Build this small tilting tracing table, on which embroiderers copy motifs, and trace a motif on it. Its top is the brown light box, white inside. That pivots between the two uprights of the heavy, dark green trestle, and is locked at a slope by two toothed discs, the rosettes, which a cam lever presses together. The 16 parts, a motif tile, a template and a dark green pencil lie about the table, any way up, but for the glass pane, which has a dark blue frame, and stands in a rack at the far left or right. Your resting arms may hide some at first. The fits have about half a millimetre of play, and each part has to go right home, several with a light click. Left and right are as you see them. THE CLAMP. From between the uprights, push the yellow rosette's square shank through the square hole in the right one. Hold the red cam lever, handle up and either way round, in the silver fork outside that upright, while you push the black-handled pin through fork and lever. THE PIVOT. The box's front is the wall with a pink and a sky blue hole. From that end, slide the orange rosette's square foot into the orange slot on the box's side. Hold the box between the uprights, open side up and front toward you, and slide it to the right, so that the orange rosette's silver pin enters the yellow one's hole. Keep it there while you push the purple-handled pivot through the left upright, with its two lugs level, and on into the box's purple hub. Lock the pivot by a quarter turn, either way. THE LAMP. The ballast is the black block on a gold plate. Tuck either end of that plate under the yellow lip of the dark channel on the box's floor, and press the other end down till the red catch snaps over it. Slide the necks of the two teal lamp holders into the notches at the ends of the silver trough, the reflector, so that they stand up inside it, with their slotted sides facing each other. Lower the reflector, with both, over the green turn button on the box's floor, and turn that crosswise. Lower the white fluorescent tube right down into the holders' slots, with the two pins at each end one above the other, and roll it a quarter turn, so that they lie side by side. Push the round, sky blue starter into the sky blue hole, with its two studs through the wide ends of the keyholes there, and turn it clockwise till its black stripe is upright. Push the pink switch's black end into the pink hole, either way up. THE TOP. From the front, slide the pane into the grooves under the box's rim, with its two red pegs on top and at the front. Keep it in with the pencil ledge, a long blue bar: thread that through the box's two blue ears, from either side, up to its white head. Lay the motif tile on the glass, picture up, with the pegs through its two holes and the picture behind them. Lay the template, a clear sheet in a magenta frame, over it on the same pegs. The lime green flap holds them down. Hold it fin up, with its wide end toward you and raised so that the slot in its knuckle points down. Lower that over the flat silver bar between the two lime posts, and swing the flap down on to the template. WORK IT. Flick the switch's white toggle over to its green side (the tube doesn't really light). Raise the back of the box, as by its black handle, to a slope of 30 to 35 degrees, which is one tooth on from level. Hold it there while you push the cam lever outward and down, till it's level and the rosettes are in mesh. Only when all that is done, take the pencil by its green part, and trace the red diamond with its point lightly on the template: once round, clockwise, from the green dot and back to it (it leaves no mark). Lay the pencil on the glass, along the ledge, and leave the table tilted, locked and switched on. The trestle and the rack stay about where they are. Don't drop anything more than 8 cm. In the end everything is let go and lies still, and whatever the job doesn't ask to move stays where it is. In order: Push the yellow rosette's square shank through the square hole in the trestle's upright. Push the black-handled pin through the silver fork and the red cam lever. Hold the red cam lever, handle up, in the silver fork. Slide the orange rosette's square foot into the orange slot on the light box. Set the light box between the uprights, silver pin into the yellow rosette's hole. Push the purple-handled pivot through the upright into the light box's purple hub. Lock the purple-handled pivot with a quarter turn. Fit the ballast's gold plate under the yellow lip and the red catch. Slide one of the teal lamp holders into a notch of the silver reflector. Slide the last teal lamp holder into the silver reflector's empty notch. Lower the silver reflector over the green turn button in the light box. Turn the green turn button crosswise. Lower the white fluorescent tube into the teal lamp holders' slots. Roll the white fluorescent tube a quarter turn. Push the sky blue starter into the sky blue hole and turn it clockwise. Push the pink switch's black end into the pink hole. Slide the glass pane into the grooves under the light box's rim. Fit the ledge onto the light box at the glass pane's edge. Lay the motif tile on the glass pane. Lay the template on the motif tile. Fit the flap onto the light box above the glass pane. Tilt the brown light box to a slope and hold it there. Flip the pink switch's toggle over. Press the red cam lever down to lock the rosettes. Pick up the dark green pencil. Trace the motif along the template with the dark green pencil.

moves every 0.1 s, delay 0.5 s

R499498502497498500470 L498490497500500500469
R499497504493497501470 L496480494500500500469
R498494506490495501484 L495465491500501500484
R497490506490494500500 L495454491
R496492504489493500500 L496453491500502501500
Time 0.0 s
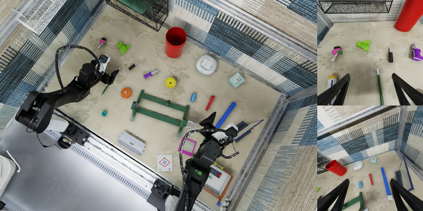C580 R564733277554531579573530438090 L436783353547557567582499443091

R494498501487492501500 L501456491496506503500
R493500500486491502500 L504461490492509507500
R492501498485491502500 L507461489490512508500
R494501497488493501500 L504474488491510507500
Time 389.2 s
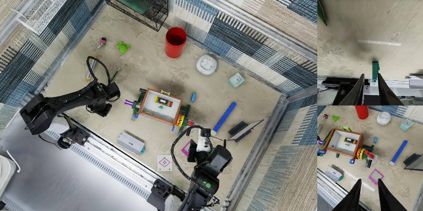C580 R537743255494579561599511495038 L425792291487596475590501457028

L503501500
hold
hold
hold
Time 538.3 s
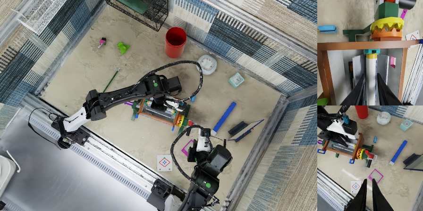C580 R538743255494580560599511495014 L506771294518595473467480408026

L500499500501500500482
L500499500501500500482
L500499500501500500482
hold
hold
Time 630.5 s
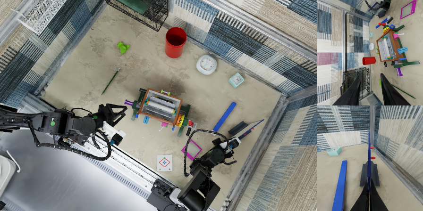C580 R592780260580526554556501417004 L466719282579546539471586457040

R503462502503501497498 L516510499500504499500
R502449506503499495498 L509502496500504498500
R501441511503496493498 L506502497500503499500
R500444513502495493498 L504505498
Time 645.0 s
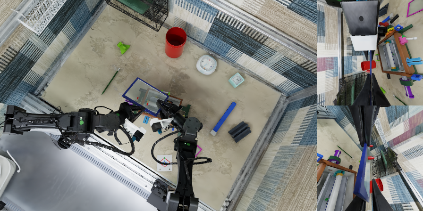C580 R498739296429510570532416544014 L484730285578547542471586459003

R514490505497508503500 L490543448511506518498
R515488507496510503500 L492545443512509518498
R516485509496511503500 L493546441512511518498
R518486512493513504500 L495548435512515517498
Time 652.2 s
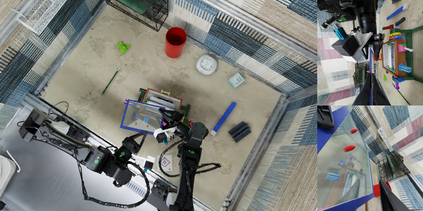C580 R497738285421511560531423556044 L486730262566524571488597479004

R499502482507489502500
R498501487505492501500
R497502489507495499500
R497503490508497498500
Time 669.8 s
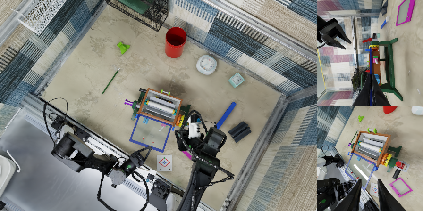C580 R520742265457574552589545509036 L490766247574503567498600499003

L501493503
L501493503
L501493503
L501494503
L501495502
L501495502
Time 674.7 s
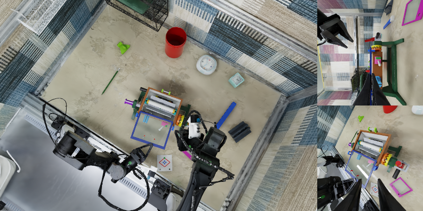C580 R519743265457574552589545509036 L492763251575500566502600498003

L499506503
L499506503
L499506504500498502498
L499506504500498502498
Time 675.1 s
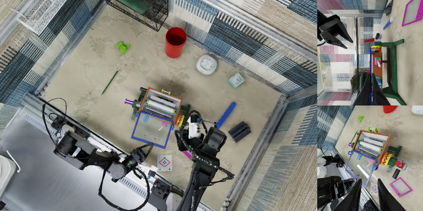C580 R519743265457574552589545509036 L492764251575500566502600498003

L499506503
L498505503
L499505503
L499505503
L499505502
L498505503
L499505503
L499505502
L499505502
L498505503
L499505503
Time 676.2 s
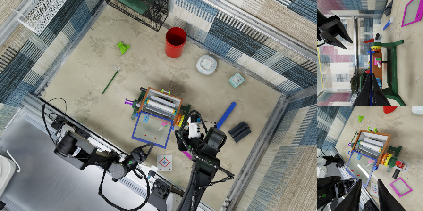C580 R519743265457574552589545509036 L492764251576500565502600498003

L498505503
L498505502
L498505502
L498505503
L498504500
L497503498
L497502495500499501498
L496502493
L496502491500500501498
L495502490
L494502489500501502498
L493502488500502502498
L492502488500503502498
L490502487501504504498
L490501486501504505498
L489501486502504505498
L490502487502503505498
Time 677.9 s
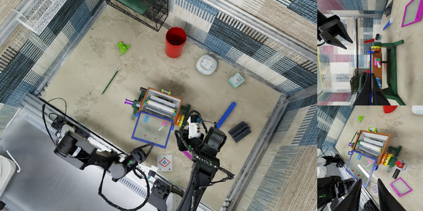C580 R519743265457574552589545509036 L492764251576500565503600496003

L489504487503503505498
L490504487503503505498
L491504488504503505498
L491503489504502505498
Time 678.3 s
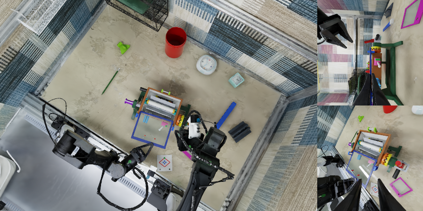C580 R519743265457574552589545509036 L492764251577501564504600494003

L492503489504502505498
L492503489504502505498
L492503489504502505498
L493502490504501505498
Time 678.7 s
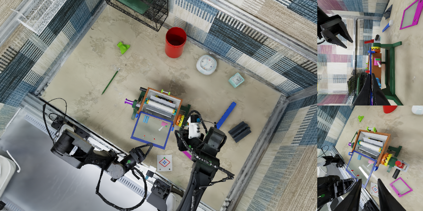C580 R519743265457574552589545509036 L491764251578502563504600493003

L495500493504500504498
L497498496504500503498
L499497500
L502490501497499496498
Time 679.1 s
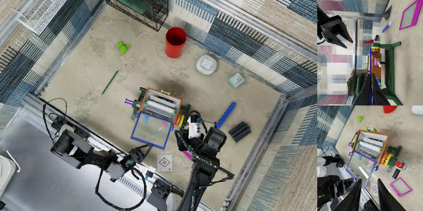C580 R519743265457574552589545509036 L491764250578502562504600492003

L503488501495499493498
L503488500494499493498
L503488500495499493498
L503489500495499494498
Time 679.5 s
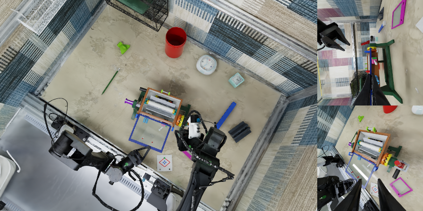C580 R519743265457574552589545509036 L488768247579505561493600501003

L503490500495499494498
L502492500496500496498
L502494500497500497498
L501496500
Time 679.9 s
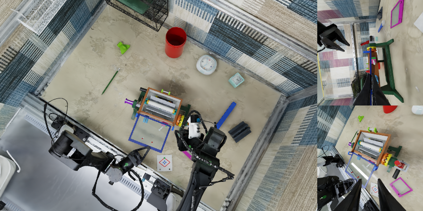C580 R519743265457574552589545509036 L488768247579505561493600501003

L501499500
hold
hold
hold
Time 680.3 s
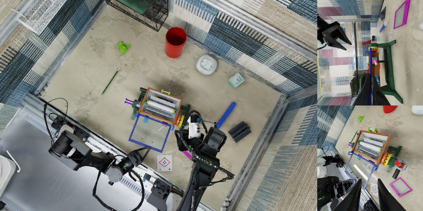C580 R519743265457574552589545509036 L489765247579503561498600497003

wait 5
L501501499
L502501498
L502500498501501500498
L503500498
L502501498
L502502498
L502502498
L501502498
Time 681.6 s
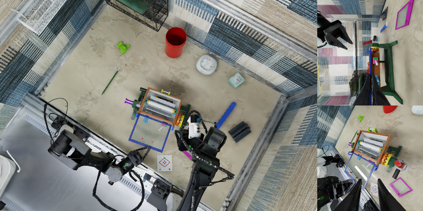C580 R519743265457574552589545509036 L489765248579503562500600496003

L501503498
L501504498
L501504498
L501505498
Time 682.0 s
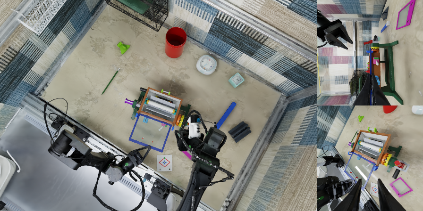C580 R519743265457574552589545509036 L489764248578503562500600496003

L501505498
L500504499
L500502499
hold
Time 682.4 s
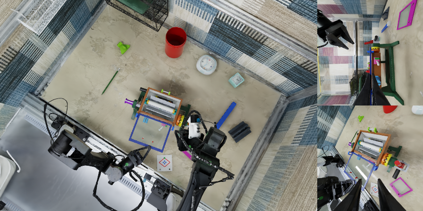C580 R519743265457574552589545509036 L489764248579502562501600496003

hold
hold
hold
hold
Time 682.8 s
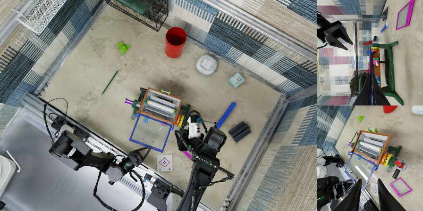C580 R519743265457574552589545509036 L489765247579502562500600497003

hold
L500500501
L501500502
L502500503
L502500505
L503500506
L502500507
L502500507
L502500507
L502500507
L502500507
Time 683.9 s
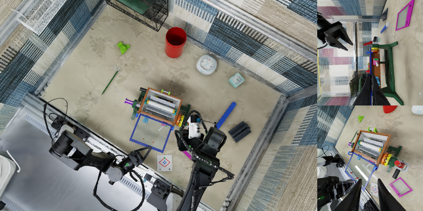C580 R519743265457574552589545509036 L490765248579502561500600497003

L502500507
L503500508
L503500510
L503500511
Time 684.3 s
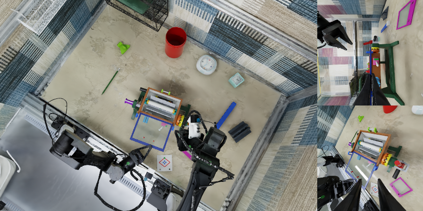C580 R519743265457574552589545509036 L490765249579503562500600496003

L502501510
L502501509
L501501506
L500501503
L499501502
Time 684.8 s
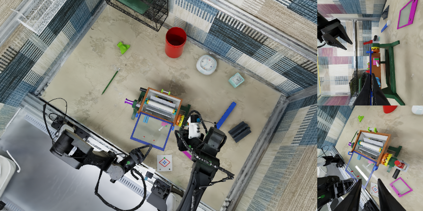C580 R519743265457574552589545509036 L491765250578502562500600496003

L499501502
hold
hold
hold
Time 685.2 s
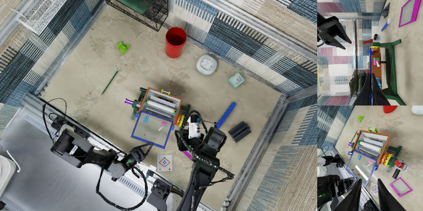C580 R519743265457574552589545509036 L491765252578502563500600497003

hold
hold
hold
hold
L502500502501500500498
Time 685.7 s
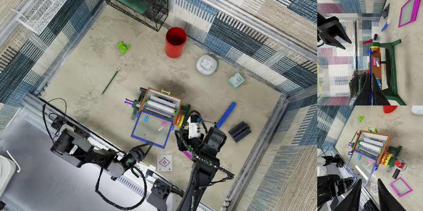C580 R519743265457574552589545509036 L491765252579502562500600497003

L502500503502500499498
L503501505
L503503505503501499498
L503503503503500499498
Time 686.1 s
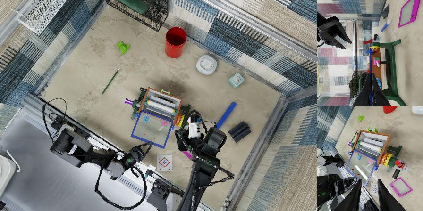C580 R519743265457574552589545509036 L491765252579502561500600497003

L502502502503500499498
L503502504
L504502505
L504502507
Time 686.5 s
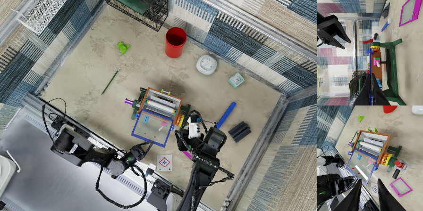C580 R519743265457574552589545509036 L492765254579502561500600497003

L504502507
L504502507
L504502507
L504502507
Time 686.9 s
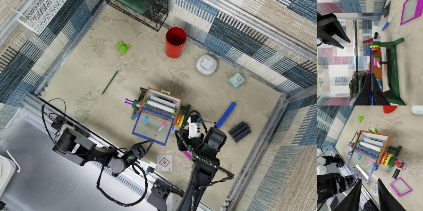C580 R519743265457574552589545509036 L493765256579501562500600498003

L504502507
L503502507
L504502508
L504501507
